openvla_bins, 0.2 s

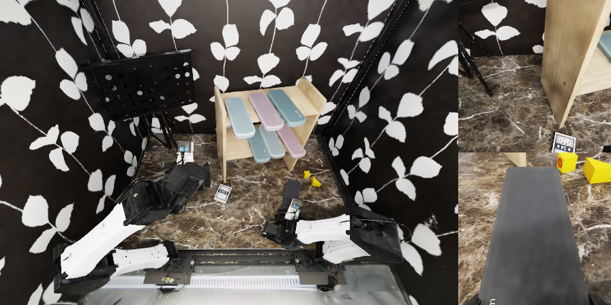R 279 270 859, 32 -36 87, 93 30 -22, 69. L -119 44 607, 5 -41 91, 100 5 -3, 88. Camera 887, 1 -64 -77

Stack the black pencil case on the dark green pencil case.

128 128 128 128 128 128 77 128 128 128 128 128 128 238
